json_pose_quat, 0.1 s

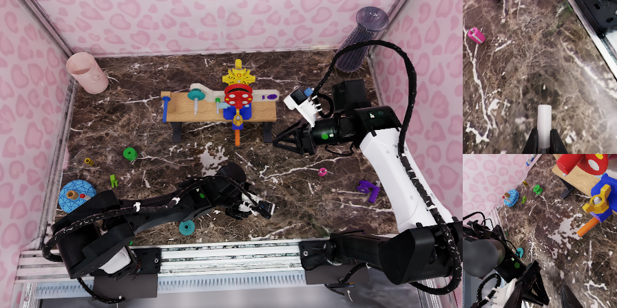R 272 -135 240, 8 86 -50, 67 -42 -62, 36. L 146 -87 61, -5 -75 -66, -92 29 -25, 11. Camera 5 -2 879, 34 -1 -94, -4 -100 0
{"right": {"position": [0.272, -0.135, 0.240], "rotation": [0.453, -0.816, -0.293, -0.209], "gripper": 0.036}, "left": {"position": [0.146, -0.087, 0.061], "rotation": [0.248, 0.499, -0.764, 0.326], "gripper": 0.011}}

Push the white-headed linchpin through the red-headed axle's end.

{"left": {"position": [0.184, -0.091, 0.124], "rotation": [0.211, 0.449, -0.732, 0.468], "gripper": 0.000}}
